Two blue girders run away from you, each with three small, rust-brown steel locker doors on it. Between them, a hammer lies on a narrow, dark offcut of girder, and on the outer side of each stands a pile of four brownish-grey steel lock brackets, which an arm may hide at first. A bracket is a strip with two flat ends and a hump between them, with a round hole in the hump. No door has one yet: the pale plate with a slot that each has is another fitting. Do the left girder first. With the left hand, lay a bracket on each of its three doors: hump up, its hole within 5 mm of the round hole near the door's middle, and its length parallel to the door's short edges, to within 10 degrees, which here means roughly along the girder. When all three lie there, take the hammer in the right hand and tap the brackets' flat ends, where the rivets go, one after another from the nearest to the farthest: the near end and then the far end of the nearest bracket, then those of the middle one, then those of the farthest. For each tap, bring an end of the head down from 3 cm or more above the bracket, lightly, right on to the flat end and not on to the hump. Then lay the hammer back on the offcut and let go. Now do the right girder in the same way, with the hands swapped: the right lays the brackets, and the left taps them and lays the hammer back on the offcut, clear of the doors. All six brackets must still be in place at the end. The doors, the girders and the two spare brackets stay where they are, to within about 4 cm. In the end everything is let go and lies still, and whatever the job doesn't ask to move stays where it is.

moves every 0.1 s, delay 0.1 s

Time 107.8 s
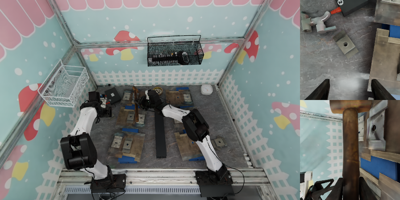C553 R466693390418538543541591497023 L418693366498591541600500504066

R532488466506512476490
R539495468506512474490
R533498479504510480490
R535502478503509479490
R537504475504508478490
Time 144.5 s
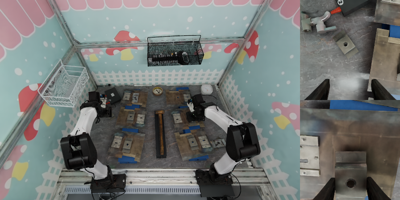C553 R566707362493596528598502520047 L418693366498591541600500504067

R493501515504504499500
R494501515505503499500
R496499514505503499500
R498500513505503499500
R499502512504503499500
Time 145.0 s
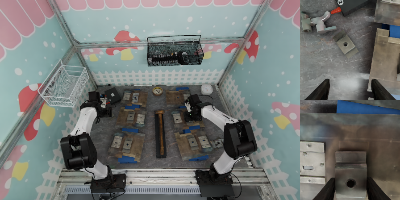C553 R562709364493596528598502519047 L418693366498591541600500504067

R499504511504503499500
R500503510504503499500
R501501509504503499500
R503500507503503498500
R504500506503502498500
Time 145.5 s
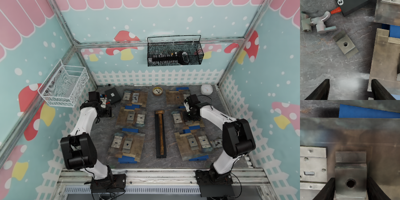C553 R561710365493595530598502518047 L418693366498591541600500504067

R504500505502502498500
R503500505502502498500
R503501504502502499500
R502500504
R501500502
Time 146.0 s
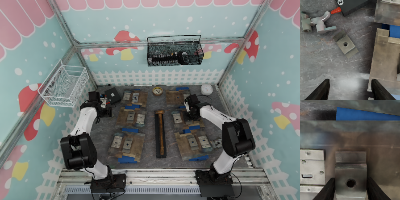C553 R561710366494595531599500517047 L418693366498591541600500504067

hold
hold
hold
hold
hold
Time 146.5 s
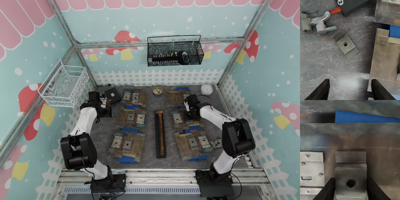C553 R562710367495595532599500516047 L418693366498591541600500504067

hold
R502500500
R503500500
R503500500
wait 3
R502499501
R503498502
R502498502
R501498502
R499498501
R499498501
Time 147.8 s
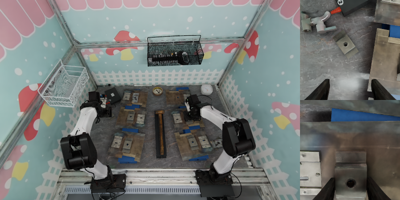C553 R563711367495595532599500515047 L418693366498591541600500504067

R499498501
R499498501
R499499501
R499498501
R499498501
R499499501
R499498501
R499499501
R499499501
R499499501
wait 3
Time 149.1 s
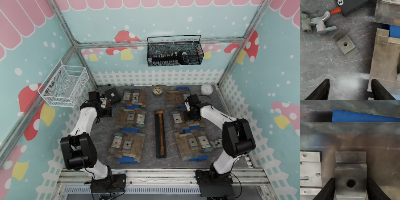C553 R563710367495595532599500516047 L418693366498591541600500504067

hold
hold
R500500500500501500520
R500500500500501500520
R500500500500501500513
hold
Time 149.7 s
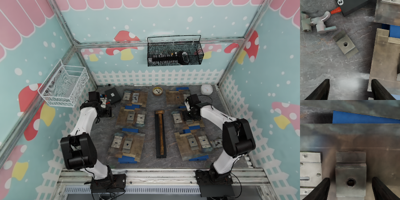C553 R563710367495595532599500516066 L418693366498591541600500504067

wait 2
R500484499
R500468499
R507464493500508499500
R515469484500516499500
R524480473500522499500
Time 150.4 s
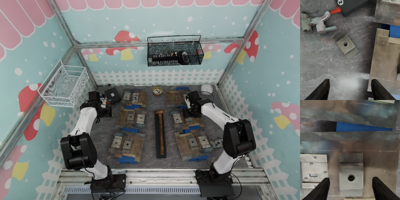C553 R562703369495594533599501513067 L418693366498591541600500504067

R529487470500526498500
R533495468499527497500
R536500468499529497500
R536502469499529497500
R536502469500529497500
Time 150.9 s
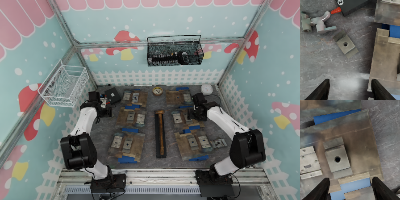C553 R571698359505594534599501485067 L418693366498591541600500504067

R535500470501529497500
R535501469501529496500
R535501469501529496500
R535502468501529496500
R536502468500530496500
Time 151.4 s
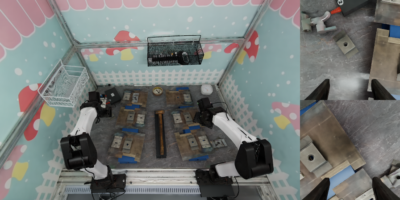C553 R581698350516594531589500454067 L418693366498591541600500504067

R536501468500530496500
R536501467500529496500
R535502466500529495500
R534503465500528495500
R533504466500528495500
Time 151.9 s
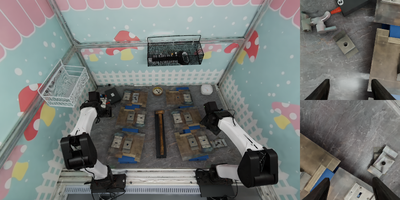C553 R592698340527593525567501426067 L418693366498591541600500504067

R533508466499528495500
R532510467499528495500
R528513469499527496500
R524513473499524496500
R521511476499520495500
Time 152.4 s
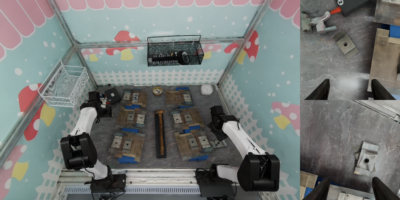C553 R602702332534593515540501408067 L418693366498591541600500504067

R517510480500516495500
R515510483500514495500
R513509485500512495500
R513507488500510495500
R513507488500509496500
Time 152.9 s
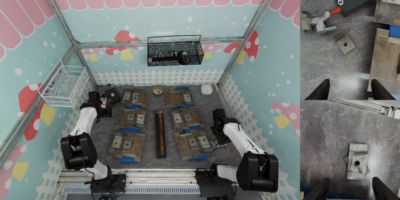C553 R605705327537593509523500403067 L418693366498591541600500504067

R513507488499509496500
R511508488498508496500
R509506489498506496500
R508506489497504496500
R507504490497503495500
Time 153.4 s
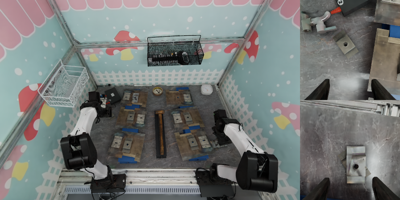C553 R607707326538592508515502401067 L418693366498591541600500504067

R506504490497502495500
R506504490497502496500
R506504490497502496500
R505502492497501497500
R504501495498501497500
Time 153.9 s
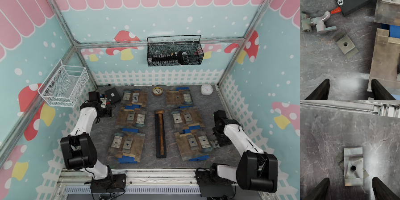C553 R608708325540592506513501401067 L418693366498591541600500504067

R502500497
R501500498
hold
hold
hold
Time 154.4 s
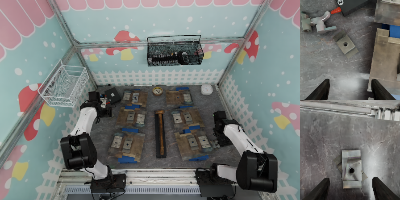C553 R609708324542591505512500401067 L418693366498591541600500504067

hold
hold
hold
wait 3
R500510500501499501500
R500519499
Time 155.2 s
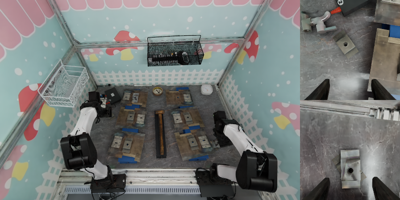C553 R609708323542591504512499401067 L418693366498591541600500504067

R499520499
R499519502502498500500
R500517506503498500500
R500517506503497500500
R500515506503497501500
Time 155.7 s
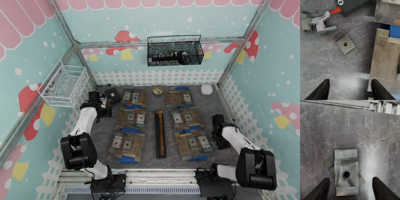C553 R609715321542591502512497401067 L418693366498591541600500504067

R500509507503497501500
R500508507503498501500
R499509506502498501500
R499511503
R499512503
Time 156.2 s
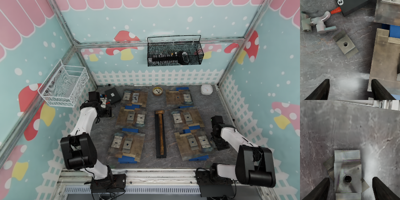C553 R609719322542591504513498401067 L418693366498591541600500504067

R499510504
R499507504
R499504504
R499503504
R499503503
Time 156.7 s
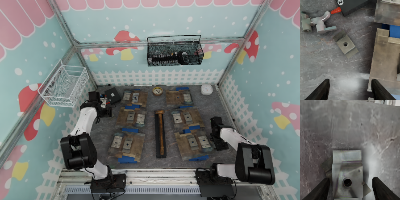C553 R609721322542591504513498401067 L418693366498591541600500504067

R499503502
R499502502
R499501501
R498501501
hold
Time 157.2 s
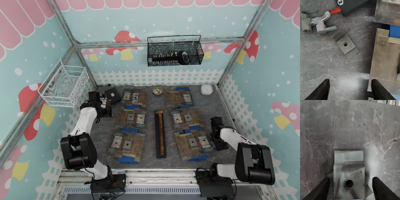C553 R609721322542591505514499401067 L418693366498591541600500504067

hold
hold
hold
R500500500500500500476
R500500500500500500476
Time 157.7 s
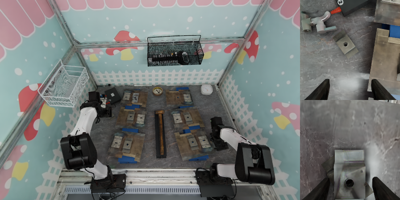C553 R609722323541591505515499401061 L418693366498591541600500504067

R500500500500500500486
R500500500500500500495
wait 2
R500489500500500500506
R500478500
R500455500
R501436503
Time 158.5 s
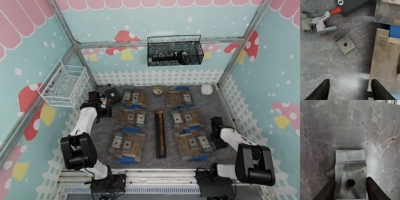C553 R609719322541591505515499401047 L418693366498591541600500504067

R495436511501496499500
R489448514498491499500
R483473518494485499500
R480488526494482499500
R484496525495484499500
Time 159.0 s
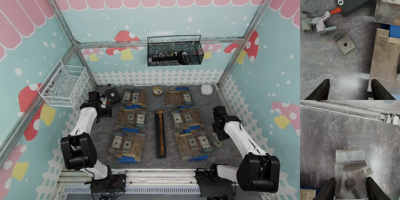C553 R606700331540591512523503403047 L418693366498591541600500504067

R483496531498483499500
R482494539501481499500
R482494539503482500500
R481494543504482500500
R480494545504481500500
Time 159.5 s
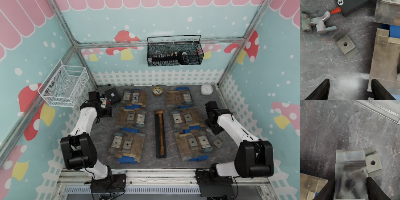C553 R599702341537592515544496410047 L418693366498591541600500504067

R481493543503482500500
R479494546504481501500
R478494546504480501500
R479494543504482501500
R478494545504481500500
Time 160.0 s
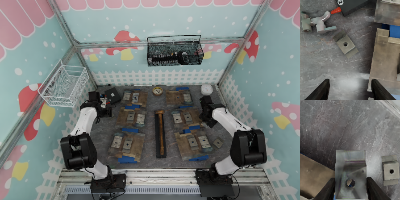C553 R592702354533592522563496422047 L418693366498591541600500504067

R477494547504480500500
R479493544504481501500
R477494545504480501500
R476493546504480501500
R477493543504481501500
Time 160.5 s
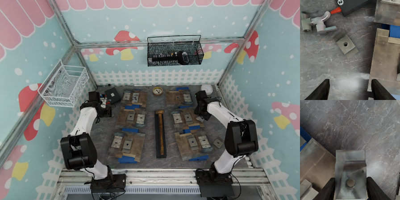C553 R586703368526592528578497438047 L418693366498591541600500504067

R475494545504480501500
R475495545503479501500
R477494543504481501500
R475495544504480501500
R474494544503479501500
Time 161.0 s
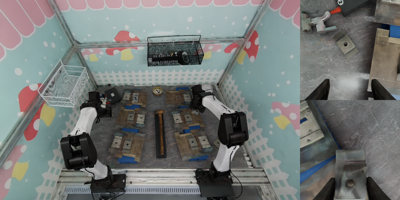C553 R579704383519592534590497457047 L418693366498591541600500504067

R475494542503480501500
R474495541503480501500
R475497536501480501500
R476497535501481501500
R481497524501485501500
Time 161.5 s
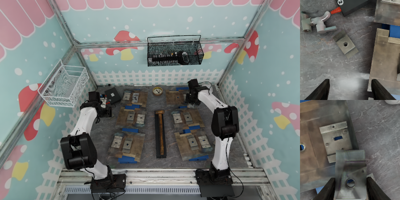C553 R572704398510592539598499478047 L418693366498591541600500504067

R484498518501487501500
R485497516500489501500
R484496520501489501500
R485497519501491501500
R487498514501492501500
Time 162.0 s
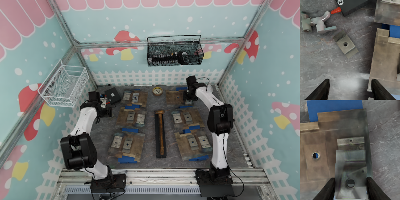C553 R568704405504592539600499492047 L418693366498591541600500504067

R488498512501493501500
R488497511501493501500
R488497512501493501500
R488497513501493501500
R490498510501495501500
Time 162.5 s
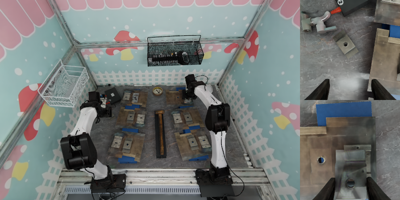C553 R566704409502592539600499498047 L418693366498591541600500504067

R491498507501496502500
R492498504501497502500
R493497505502498502500
R493497505502498501500
R493497505502498501500
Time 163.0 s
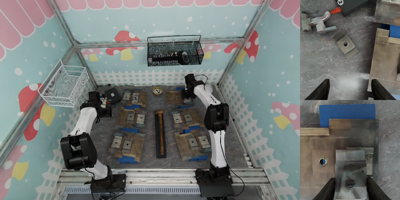C553 R565705410501592538600499501047 L418693366498591541600500504067

R494497505
R495497505
R498499504
R499500503
R500500501
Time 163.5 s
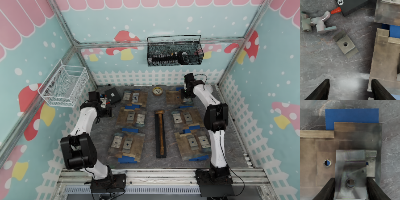C553 R563704411500592540600499502047 L418693366498591541600500504067

hold
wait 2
R489501505
R479503508
R473505509
R477507503
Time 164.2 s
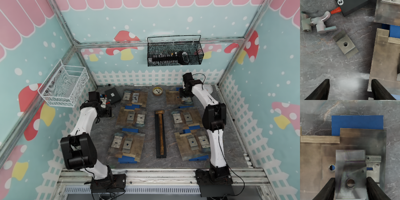C553 R559704414498591542600500505047 L418693366498591541600500504067

R486510499496503499500
R495510498496504499500
R498510498497504498500
R500509497497504498500
R499507497498504498500
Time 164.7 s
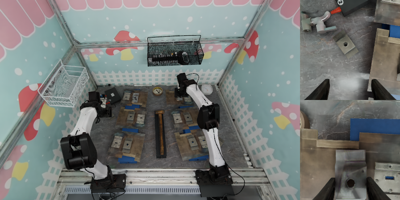C553 R552707416496591541600501506047 L418693366498591541600500504067

R499507498498504498500
R501508498499504498500
R503510498499504498500
R504509498499503498500
R505509497499503498500
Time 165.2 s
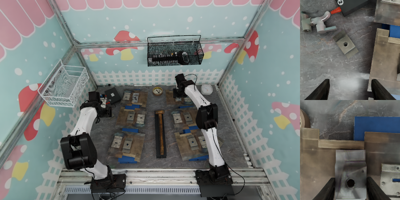C553 R550709416497591540600501506047 L418693366498591541600500504067

R504506498499503498500
R505506497499503498500
R505504498499503498500
R505504498499503498500
R504503498499503499500
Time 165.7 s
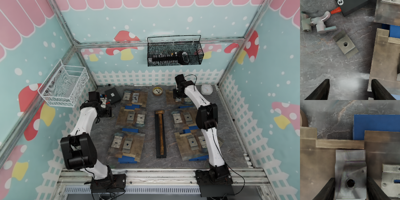C553 R550710416498591540600501505047 L418693366498591541600500504067

R503503498
R502503498
R501502498
R500501498
hold
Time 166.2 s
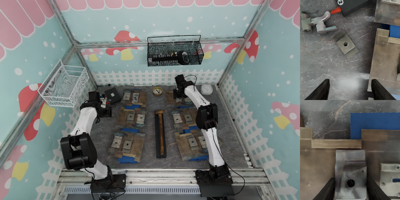C553 R551710416499592540600500502047 L418693366498591541600500504067

R500501498
hold
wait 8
R500500498499499500520 L515500497
R500500498499499500520 L529500494501500500500
R500498500500499500513 L539500491502500500500
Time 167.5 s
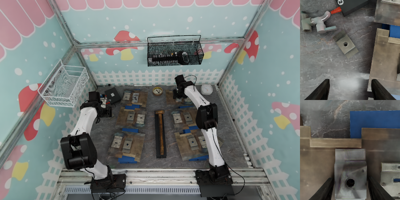C553 R551711415500592539600499502060 L419693366498592540600500504067

R499486502503499501500 L543497490504499500495
R499475503505500501500 L540494492506497500495
R499467503506500502500 L537494494506496500500
R505454501508499502500 L538496494505496500500
R512442500510499503500 L538496494505496500500
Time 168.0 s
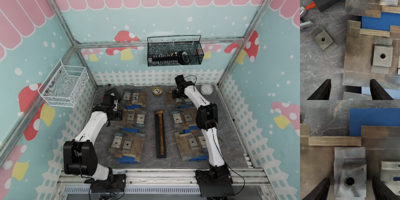C553 R551711415500592539600499502067 L438694361500591542600500499062

R516436500512499503500 L537497494505496500500
R525443497510499502500 L535496494505495500494
R536457493507499501500 L534496494505495500494
R542470490505499500500 L535496494505495500500
R530477495505498500500 L522497496504495500500
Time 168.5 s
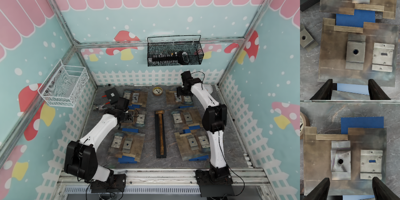C553 R559697410498591542600501502067 L455694358500590545600501498057

R526476495506497500500 L522497496504495500500
R526473493507497500500 L525498496504495500500
R531473486507496500500 L532498495504496500500
R523471494508497500500 L526498497504496500500
R526471494509497500500 L525499500504495500495
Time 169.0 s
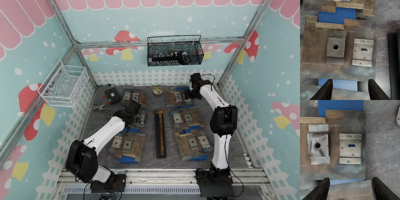C553 R572696401499593537600500502067 L468693354501588547600501497057

R526475491508497500500 L528498501504495500495
R529480481506497500500 L535497501505496500500
R522479489507497500500 L528497501504497500500
R522478489508497500500 L526498501504496500500
R521481486508497500500 L528499500504495501500
